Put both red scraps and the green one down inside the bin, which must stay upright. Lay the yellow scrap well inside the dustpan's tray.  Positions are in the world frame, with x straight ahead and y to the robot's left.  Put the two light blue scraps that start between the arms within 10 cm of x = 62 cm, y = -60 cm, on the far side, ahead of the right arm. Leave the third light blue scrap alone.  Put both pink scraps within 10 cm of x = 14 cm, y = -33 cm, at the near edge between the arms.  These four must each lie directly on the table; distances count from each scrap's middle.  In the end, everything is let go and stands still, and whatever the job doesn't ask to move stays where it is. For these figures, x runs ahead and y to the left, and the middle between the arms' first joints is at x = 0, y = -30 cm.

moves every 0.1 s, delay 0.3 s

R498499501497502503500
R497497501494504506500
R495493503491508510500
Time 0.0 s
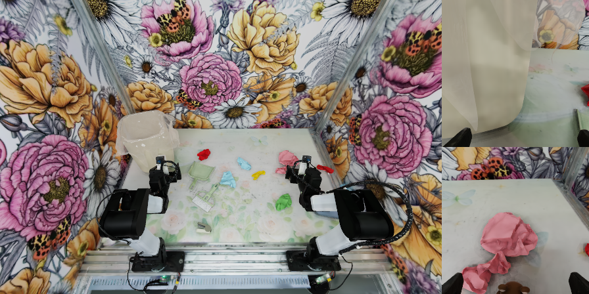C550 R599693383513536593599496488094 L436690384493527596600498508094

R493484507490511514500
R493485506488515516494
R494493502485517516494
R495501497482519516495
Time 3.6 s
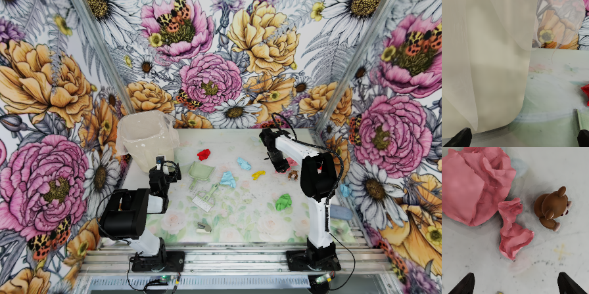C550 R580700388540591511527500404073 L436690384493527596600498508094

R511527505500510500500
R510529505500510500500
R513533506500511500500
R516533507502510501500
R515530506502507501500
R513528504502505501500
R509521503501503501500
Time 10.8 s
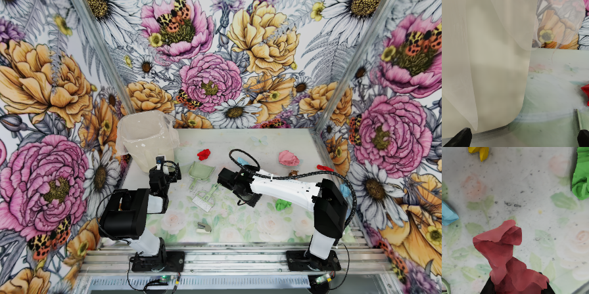C550 R533689338523593527579499438033 L436690384493527596600498508094

R480507479503491499490
R479510479503490498490
R475513475504488497490
R478511480504490498490
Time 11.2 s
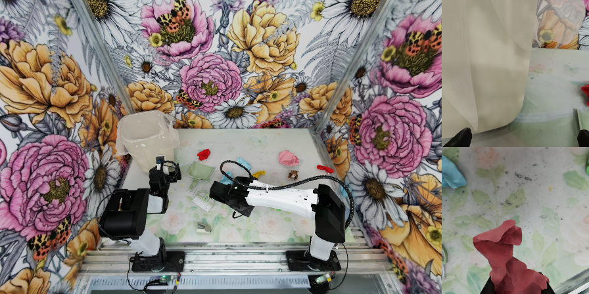C550 R525689329517594531586501449033 L436690384493527596600498508094

R477513483504491499490
R476515485505491499490
R472519481505490499490
R477516485505492499490
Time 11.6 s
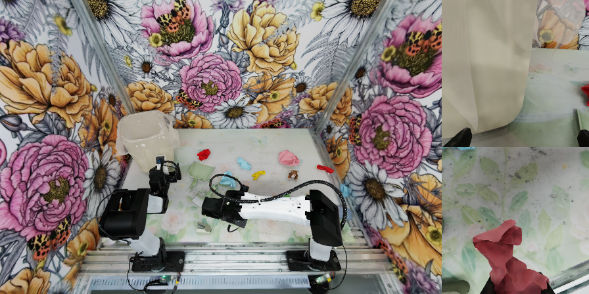C550 R518693320515593534592499460033 L436690384493527596600498508094

R483522492504495500490
R489526500504498501490
R493531503504499500490
R497533502504499499490
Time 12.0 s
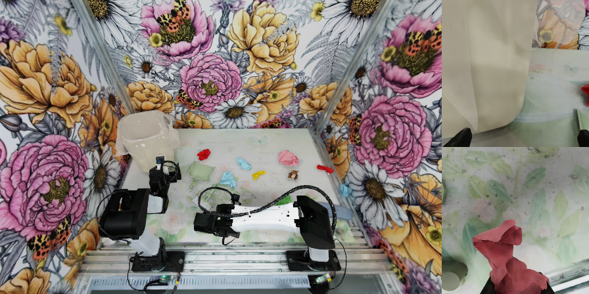C550 R512699313513592536595498470033 L436690384493527596600498508094

R498529502504499498490
R498524502503499499490
R499520502503499499490
R502519503503499499490
